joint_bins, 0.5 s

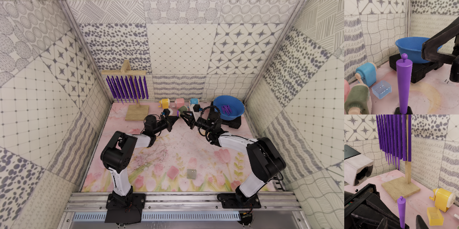R joints 27 97 53 43 -30 0, 401 -9 248, 55 84 -1, 84 -55 -1, 28. L joints -23 107 50 55 34 2, 419 28 193, 54 -84 -2, -84 -54 1, 4. Camera -119 61 881, 63 0 -77, 0 -100 0

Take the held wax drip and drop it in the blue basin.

135 143 143 127 135 128 77 128 127 128 128 129 129 0
